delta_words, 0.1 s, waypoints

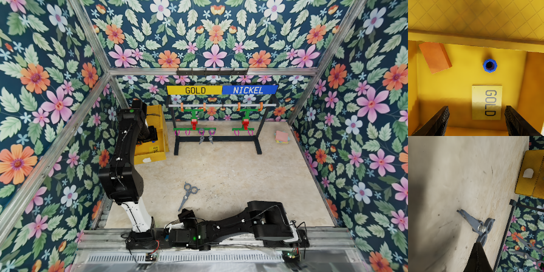R -89 835 226, -35 57 74, -26 -82 50, 0. L -279 660 508, -8 96 26, 96 0 28, 62. Camera 886, 0 77 63, 100 0 0

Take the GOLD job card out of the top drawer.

R right 1 tipaway 0 L right 13 down 3 near 5 tipnear 1 ccw 1 open 1
